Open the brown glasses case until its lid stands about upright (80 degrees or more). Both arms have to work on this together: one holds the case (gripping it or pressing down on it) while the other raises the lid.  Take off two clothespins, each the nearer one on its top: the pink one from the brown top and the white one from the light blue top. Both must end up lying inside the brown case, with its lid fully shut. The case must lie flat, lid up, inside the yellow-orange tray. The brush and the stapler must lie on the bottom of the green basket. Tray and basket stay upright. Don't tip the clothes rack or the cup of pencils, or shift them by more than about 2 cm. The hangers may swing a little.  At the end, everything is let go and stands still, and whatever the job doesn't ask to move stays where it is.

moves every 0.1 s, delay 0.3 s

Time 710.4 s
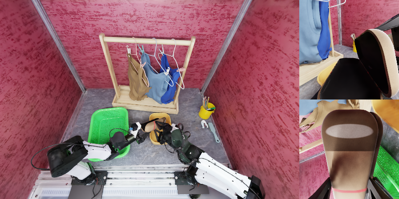C551 R514669336439523576489592463059 L503678338582497557557497418061

R498491501507500500490 L495494504501497494490
R498493501506500500490 L496496503501497495490
R498494500505499500490 L496496502501497497490
R498494500504499500490 L496496502501498498490
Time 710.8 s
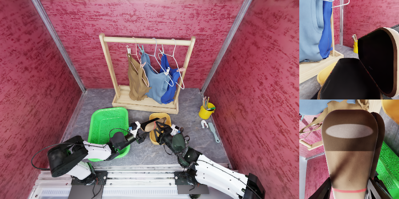C551 R514668336441514579483594472059 L503677339581497558558493419061

R499495500502500500504 L497497502
R499497500501500500490 L497499501
R500499500500500501493 L498500501
R500499500500500501493 L498500501
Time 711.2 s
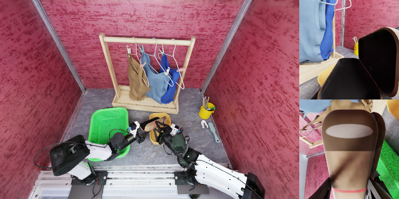C551 R514667337441511580484596475059 L502677339580494560559492420061

R500500500500500500493
hold
R500500500500500500519
R500500500500500500519
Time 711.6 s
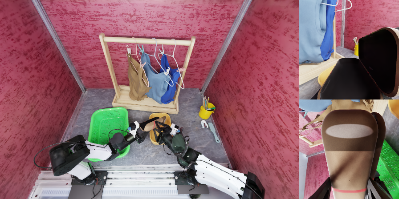C551 R513667336440510580485596476059 L502676339580493560560492420061

R500500500500500500513
L507500492500504500490
L508500491500505500490
L507499492500505500490
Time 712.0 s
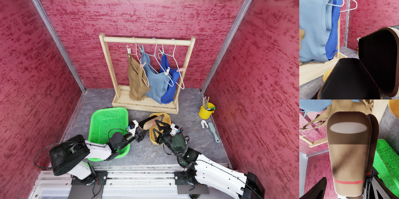C551 R513667336440510580485596476076 L500677342576493564564491423061

R505500494 L506500493500504500490
R510499487 L504500495500503500490
R519486479500502497500 L503500497
R525471475501504494500 L501500499
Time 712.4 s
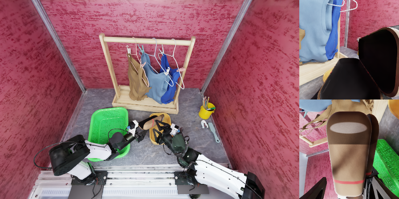C551 R513667336440510580485596476076 L500677341577493563563491423061

R521450492502507486500 L501500500
R516432510504510479500
R508429528506513469500 L500502499502502502490
R504436536508514462500 L500505499504503504490
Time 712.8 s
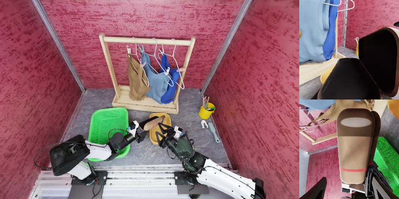C551 R517664330440509579485596477076 L501677340578493562561491421061

R500446544513514454494 L498511498508506508490
R499450550517514450494 L497517497512508511490
R494457556522513447492 L497522497513509513490
R489460559525513446500 L499523496514509513490
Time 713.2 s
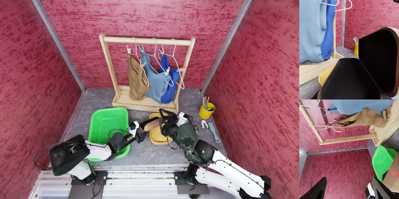C551 R517634337452514586507599488075 L502677339580493559559493419061

R482464564526514447495 L500517495512508510490
R479455567529515450500 L500511496510506507490
R475450570528517456495 L499507498507504505490
R473450571527518460500 L499505500504502503490
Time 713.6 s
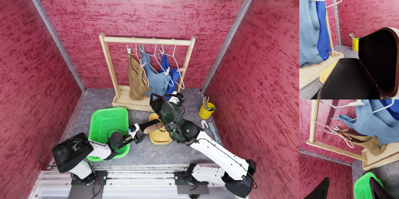C551 R512625353469519593550586500067 L501681339585496553553505415061

R475455565522518467500 L498506501502500503490
R480462558519517473500 L498507502
R490469541514514481500 L497507503
R497475528510511488500 L498506503
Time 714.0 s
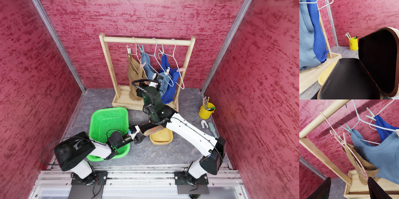C551 R497617379488504599588546508062 L501682337588496547547513413061

R504479514507507494500 L498505503
R507482506505505499500 L499503501
R508486503504503501500 L499502501
R506489503503502502500
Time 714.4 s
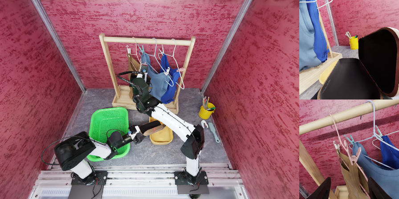C551 R490613392499494600597524502062 L501683337588497547547515413061

R505490503503502503500
R505490503502502503500
R504492503502501503500
R502497503
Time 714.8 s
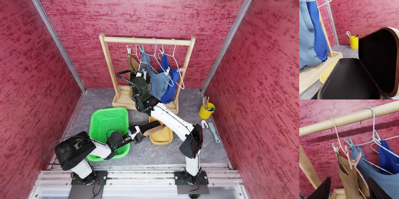C551 R491611393501492600598521501062 L500684338588497548547515413061

R500502502
R498503501
R498503501
R498503501
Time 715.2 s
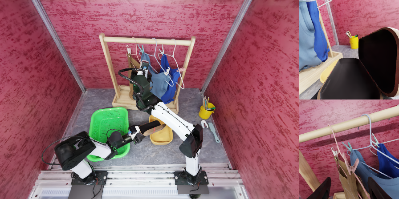C551 R493608393503490599597524500062 L500684338588497548547515413061

R499502500
hold
hold
R500500505
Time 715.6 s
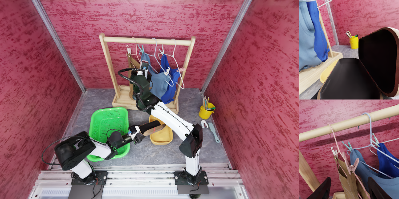C551 R492608394503490599597524499062 L500684338588497548548515413061

R501500511
R503498523
R504498533500499500500
R503498536
R501500533499497499500
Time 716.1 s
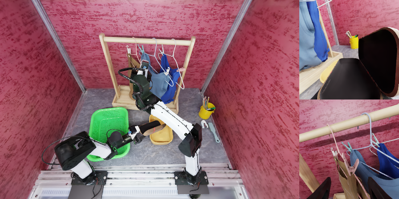C551 R493608396504490599597525499062 L500684338588497548548515413061

R498502523499496498500
R496502515499495498500
R495502507499496498500
R495500503499497499500
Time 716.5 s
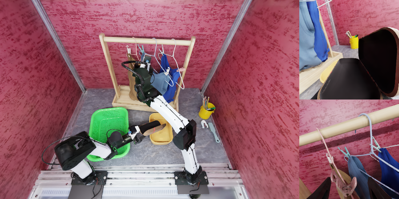C551 R495607407506488599596526497062 L500684338588497548548515413061

R496500500
R496501500
R497501500
R496501500
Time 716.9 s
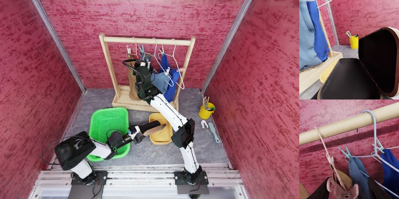C551 R495607410504489599597526499062 L500684338588497548548515413061

R497500500
R498501500
hold
hold
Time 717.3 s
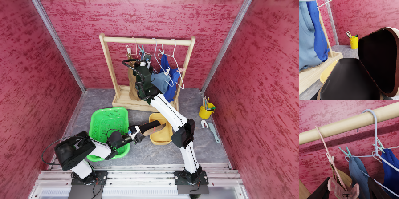C551 R495607410503489599597525500062 L500684338588497548548515413061

hold
hold
R500501500500500500460
R500501500500500500460
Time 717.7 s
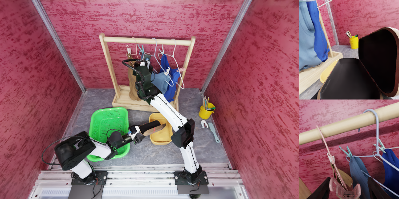C551 R494607410502489599597525501062 L500684338588497548548515413061

R500501500500500500464
R500501500500500500483
R500501500500500500491
hold
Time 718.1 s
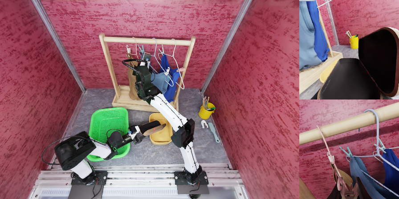C551 R494607410502489599597525501020 L500684338588497548547515413061

hold
hold
R502494498500500500504
R503490496
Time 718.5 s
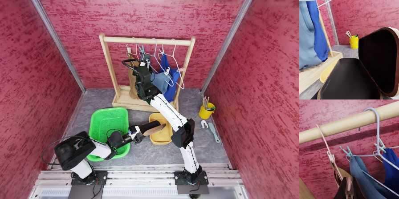C551 R494608410502490599597525501011 L500684338588497548547515413061

R505481493
R508472489
R509467482
R508471478
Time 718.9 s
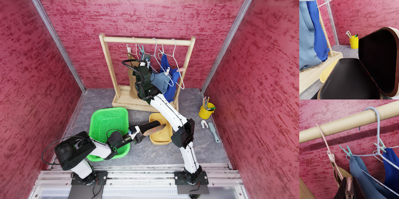C551 R494607410502490599597524501011 L500684338588497548547515413061

R505485467497500499500
R504487453496500501500
R502499434487497511500
R503506424480495522500
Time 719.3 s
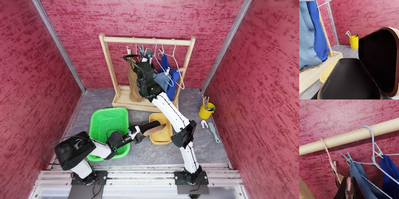C551 R496600407502490599597525501011 L500684338588497548547515413061

R511526427470496529500
R517549436461497531500
R522569448453498529500
R521578452449499527500
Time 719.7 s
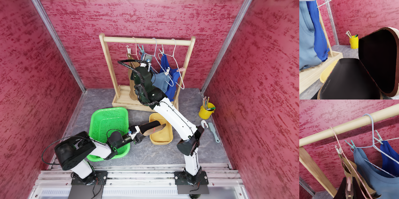C551 R493602389495504600594534504011 L500684338588497548547515413061

R522579453447501525500
R525574453446503524500
R525567453446505523500
R522564452446505522500
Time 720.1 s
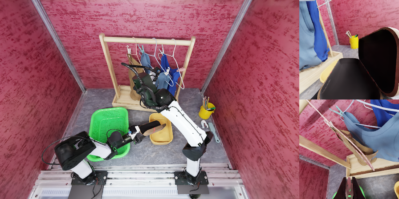C551 R496621375485542589582556487011 L500684338588497548547515413061

R518563452445505520500
R515562452444505519500
R513558453445505519500
R511558454445505519500
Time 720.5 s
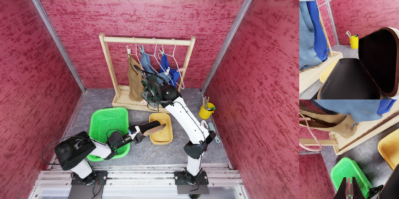C551 R503643366477578558568555452011 L500684338588497548547515413061

R510554456449504518500
R508547460454504517500
R504532468465502514500
R501521475474501511500
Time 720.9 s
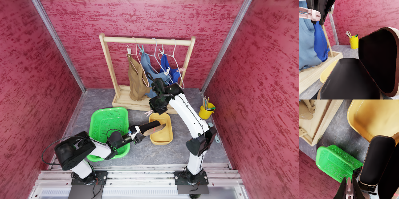C551 R510663356466593512555531422011 L500684338588497548547515413061

R498507482485499508500
R499500485491498505500
R500498489495498502500
R502498490496498501500
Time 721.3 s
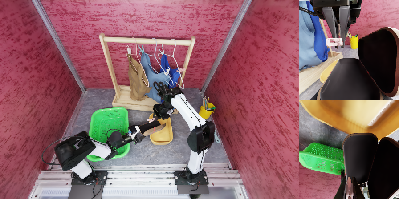C551 R513675349454588484548509413011 L500684338588497548547515413061

R503499491496498500500
R503499491496498500500
R503499492496499500500
R502499494497499499500
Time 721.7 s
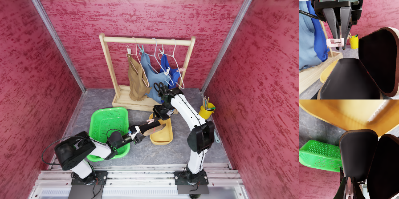C551 R512675348452586482548508413011 L500684338588497548547515413061

R502499496
hold
hold
R499499502
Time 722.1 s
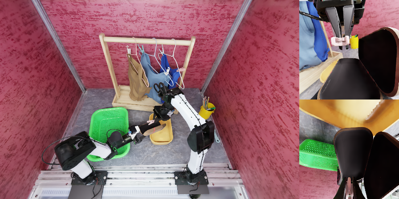C551 R513675346452585478549505413011 L500684338588497548547515413061

R499499503
R499499503
R499500502
hold
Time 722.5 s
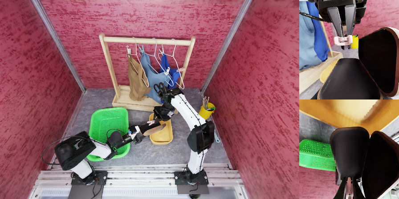C551 R513675346453585477550504413011 L500684338588497548547515413061

hold
R500504501
R500508501499499499500
R500518500497498497500
R500527500494497495500
R501531499494496495500
R502531498494496494500
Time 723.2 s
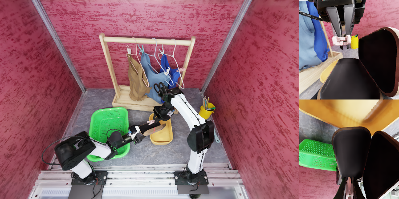C551 R513675346452585477550505413011 L500684338588498548547515413061

R502523497496496495500
R502516497498497496500
R501511497499497498500
R501508496
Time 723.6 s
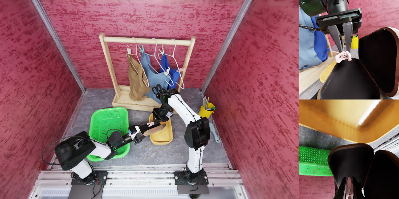C551 R513682347456585471551497414011 L500684338588498548547515413061

R500507496499498498530
R500507496499499498530
R500507496499499498517
R500506496
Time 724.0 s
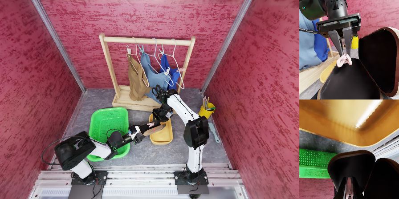C551 R513685347458585469552496415017 L500684338588498548547515413061

R500505496
R501503498
hold
hold
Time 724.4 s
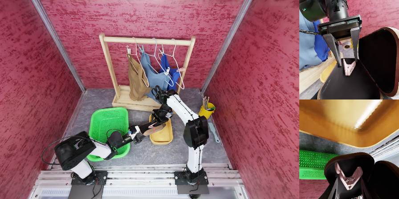C551 R513686346459585469553494415039 L500684338588498548548515413061

hold
hold
R502490501502501501500
R503482503504502503500
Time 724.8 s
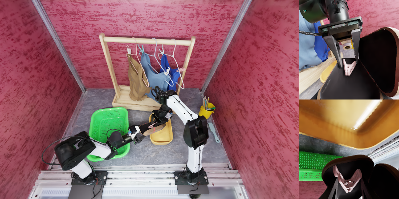C551 R513687346460586468553494416039 L500684338588498548548515413061

R505463508514501503500
R505443513523500503500
R504429518538494498500
R504425519546488493500
R508431516550483489500
R512436516552480487500
R521439517553479486506
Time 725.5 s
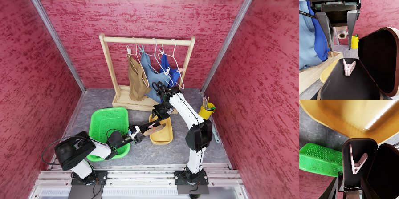C551 R514674351460591488555513418039 L500684338588498548548515413061

R525435520555478487506
R528435519556476485505
R528436519556474483500
R527440521556474481500
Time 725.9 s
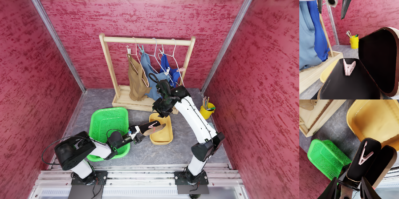C551 R516656352468592523573540444043 L500684338588498548548515413061

R525440523556473479500
R523442528557474478500
R522440533558474477500
R517440539559474477505
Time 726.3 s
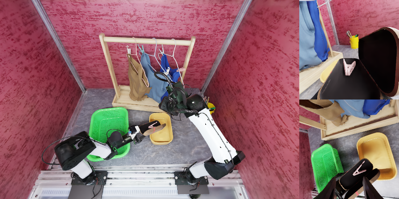C551 R525642353469577556589545487046 L500684338588498548548515413061

R512437543559473476505
R507436548560471477505
R504433550561469477500
R504436547558469479500
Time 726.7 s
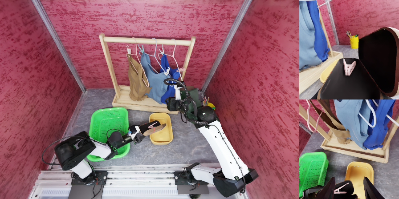C551 R534635361468554578595521525049 L500684338588498548548515413061

R503440543555469480500
R499450529545473484500
R497457516537478488500
R492462501527484492500
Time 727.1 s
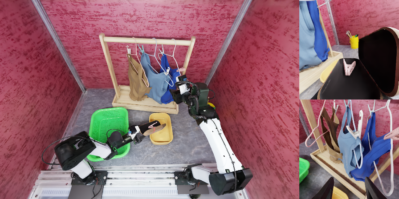C551 R540627378456525586586486549052 L500684338588498548548515413061

R492467495521489496500
R494473493515493498500
R497478495512496499500
R499482496509497499500
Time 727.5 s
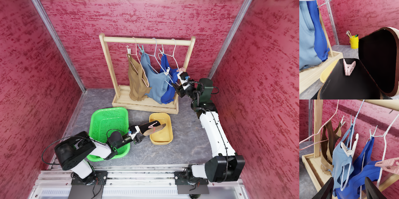C551 R541622386442509581574464557052 L500684338588498548548515413061

R500484497508498499500
R501486497507499500500
R501489498505500500500
R501492498
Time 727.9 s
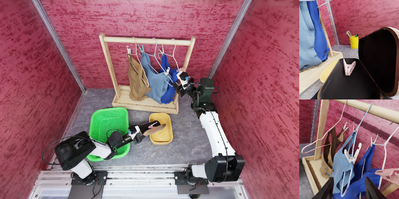C551 R540619385439505579571459558052 L500684338588498548548515413061

R501496498
R501497498
R501498499
R501498499
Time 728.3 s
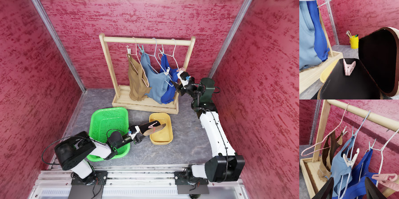C551 R540616385438501578570456556052 L500684338588498548548515413061

R501498499
R500498498
R500498498
R500498499
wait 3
R497501505
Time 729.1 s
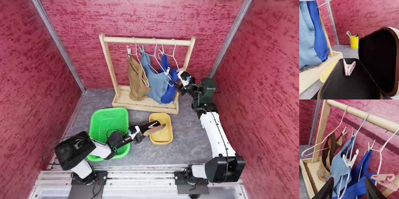C551 R540615384438500579570456556052 L500684338588498548548515413061

R494501509
R487501518
R482503527
R477506534499502500500
R477506536
R480503533500503500500
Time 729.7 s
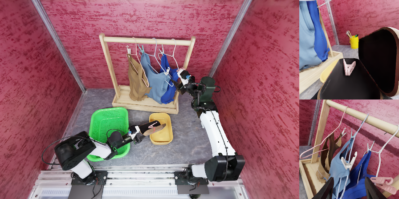C551 R539614386438500578570456555052 L500684338588498548548515413061

R483500530501503500500
R487500522502503500500
R490501517
R494502511
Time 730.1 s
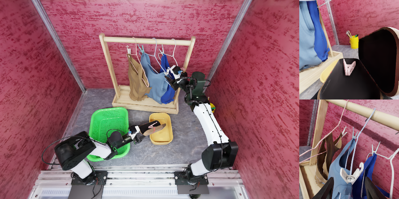C551 R532616395438502578570457556052 L500684338588498548548515413061

R496500509
R496500507
R496500506
R495501506
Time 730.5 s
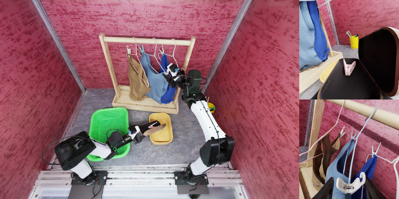C551 R529616399440502580571456555052 L500684338588498548548515413061

R495502506
R496502505
R498501503
hold
